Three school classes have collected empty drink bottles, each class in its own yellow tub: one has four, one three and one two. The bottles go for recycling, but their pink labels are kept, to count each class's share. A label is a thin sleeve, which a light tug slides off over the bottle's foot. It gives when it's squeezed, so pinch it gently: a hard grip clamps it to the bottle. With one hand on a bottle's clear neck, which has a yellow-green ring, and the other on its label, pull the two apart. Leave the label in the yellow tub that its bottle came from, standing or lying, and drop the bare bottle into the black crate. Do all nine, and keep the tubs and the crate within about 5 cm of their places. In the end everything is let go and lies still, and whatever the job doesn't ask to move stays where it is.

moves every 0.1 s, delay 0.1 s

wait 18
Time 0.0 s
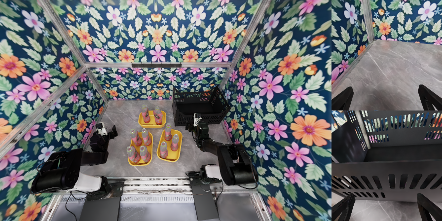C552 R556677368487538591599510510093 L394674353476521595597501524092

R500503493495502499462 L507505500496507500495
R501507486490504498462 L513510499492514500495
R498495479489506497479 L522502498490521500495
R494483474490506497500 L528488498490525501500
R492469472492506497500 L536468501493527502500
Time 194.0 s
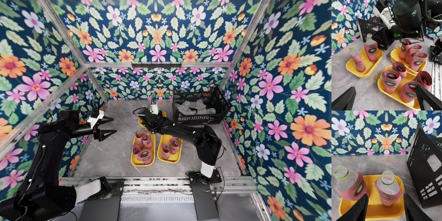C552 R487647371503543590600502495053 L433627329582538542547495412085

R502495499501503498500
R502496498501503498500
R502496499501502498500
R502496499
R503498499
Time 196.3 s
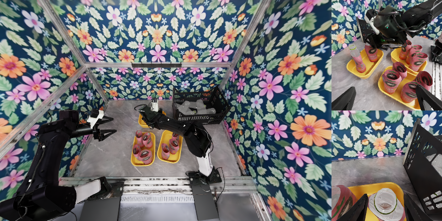C552 R489655383514542590599499485044 L433626329582538542547495412085

R498502506500498502465
R498503505499498501472
R499503505499498501473
R499503505499498501473
R499502504
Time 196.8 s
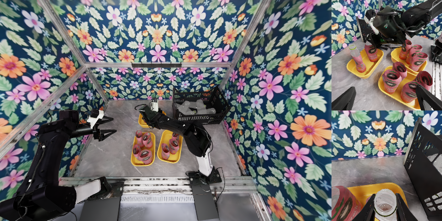C552 R489656384513542590599500486028 L433626329582538542547495412085

R499502503
R499498500499500499490
R499493499
R500479499498500498490
R502467497498500498490
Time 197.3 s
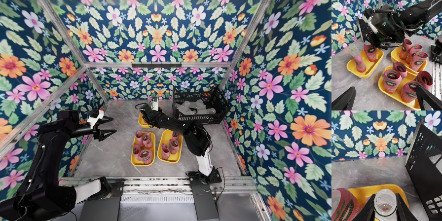C552 R488655386512543590599500487028 L433626329582538542547495412085

R503456496
R505454495498500497490
R505458494498500497490
R504462494498499497490
R502476494498494497490
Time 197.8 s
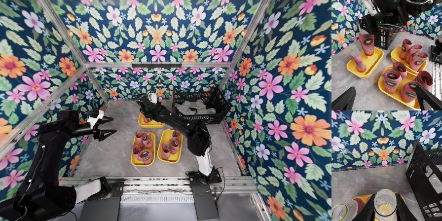C552 R486636387510541591599503487028 L433626329582538542547495412085

R500488494498490498490
R499494492498484498490
R499485490500480500490
R497468486503476504490
R494456483506474507490
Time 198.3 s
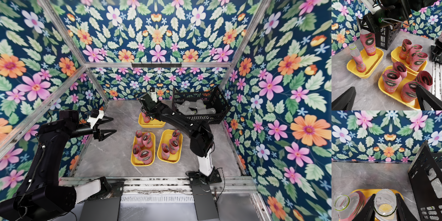C552 R485637386499546589600498502028 L433626329582538542547495412085

R490453479507472509490
R487457477506471508490
R483460474505471508490
R482462472505471508490
R481462469505471508490
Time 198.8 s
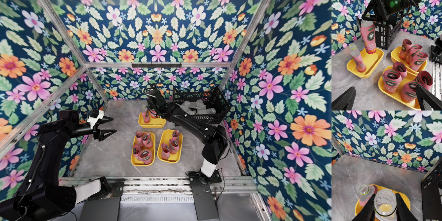C552 R482626380468543584594505533028 L433626329582538542547495412085

R481462467506471508490
R479461466506471509490
R478461464506471510490
R477463464506471510490
R477463463506471510490
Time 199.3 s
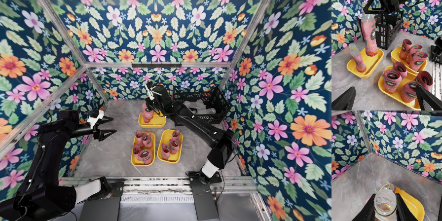C552 R475617371439539569578511562028 L433626329582538542547495412085

R477463462506470511490
R477461461507470512490
R476460460508470513490
R475461460508470513490
R475465461508470513490
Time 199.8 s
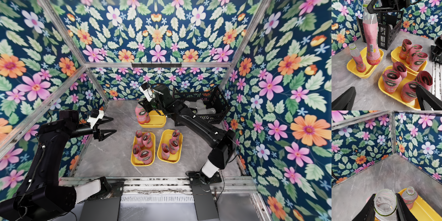C552 R466613361417532546552516584028 L433626329582538542547495412085

R474470462507470513490
R473479464507470512490
R472488465506470511490
R473494465505470510490
R474496465505470510490
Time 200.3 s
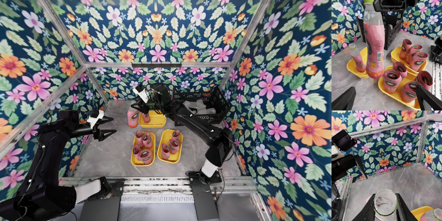C552 R457610352404521517521518596028 L433626329582538542547495412085

R477499466505471510490
R479499468504474509490
R484497470504478508490
R490493475504484506490
R492492478504486506490
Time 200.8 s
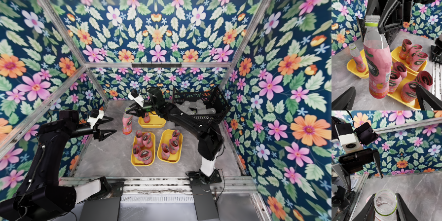C552 R449616345402515491494519598028 L433626329582538542547495412085

R493492481504488505490
R493495483503489505490
R493498483502490504490
R493498484502490503490
R494500484501491503490
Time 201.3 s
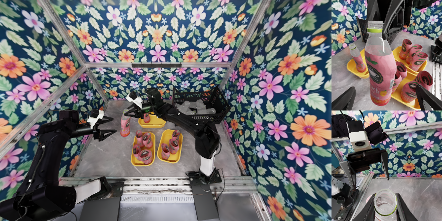C552 R447617342402511481483516597028 L433626329582538542547495412085

R494501485501491502490
R495499485501492502490
R496497486501493502490
R497495487501495502490
R498493489501496502490
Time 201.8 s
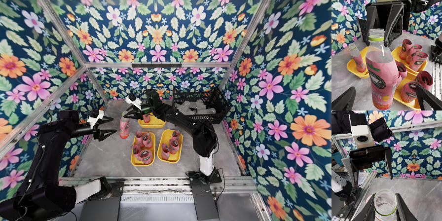C552 R445619341404511476478516596028 L433626329582538542547495412085

R498493489501496502490
R498493489501496502490
R498493489501496502490
R499494491501497501490
R500495494
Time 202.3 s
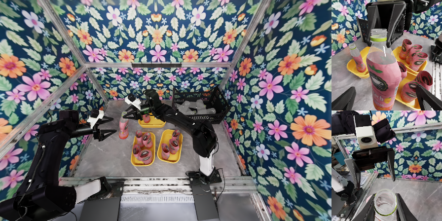C552 R445618339404510473475515596028 L433626329582538542547495412085

R501496498
R501498499
R501498499
hold
hold
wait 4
